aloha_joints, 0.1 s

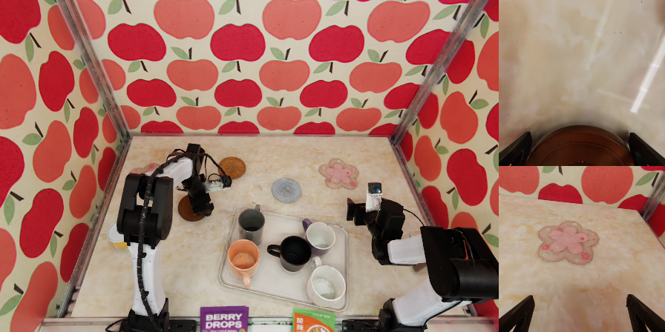R joints -3 92 19 50 -1 -7, 380 -318 73, 92 -3 -39, 1 -99 11, 92. L joints -8 121 86 -50 10 63, 403 215 14, 6 -19 -98, -95 -32 0, 92. Camera -129 82 879, 63 -2 -78, -1 -100 2
[-0.141, 2.103, 1.497, -0.870, 0.181, 1.097, 1.00, -0.046, 1.598, 0.328, 0.869, -0.013, -0.118, 1.00]

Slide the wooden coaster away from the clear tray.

[-0.044, 2.030, 1.389, -0.873, 0.164, 1.202, 1.00, -0.046, 1.598, 0.328, 0.869, -0.013, -0.118, 1.00]
